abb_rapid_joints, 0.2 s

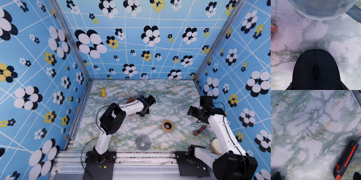R joints -8 63 52 -56 9 19, 243 -369 155, 36 -21 -91, -50 -87 1, 92. L joints -46 118 85 -42 -15 -47, 335 16 43, 34 1 -94, 5 -100 1, 53. Camera -113 70 895, 62 0 -78, 0 -100 0
T_ROB_R: MoveAbsJ [-8.2,63.4,52.4,-55.9,8.8,18.7], vmax, fine, tool0;
T_ROB_R: g_MoveTo 91.9;
T_ROB_L: MoveAbsJ [-46.1,118.3,85.1,-42.2,-14.8,-47.2], vmax, fine, tool0;
T_ROB_L: g_MoveTo 52.6;

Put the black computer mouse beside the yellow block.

T_ROB_R: g_MoveTo 92.7;
T_ROB_L: MoveAbsJ [-44.5,112.6,94.2,-51.4,-15.0,-45.3], vmax, fine, tool0;
T_ROB_L: g_MoveTo 39.9;
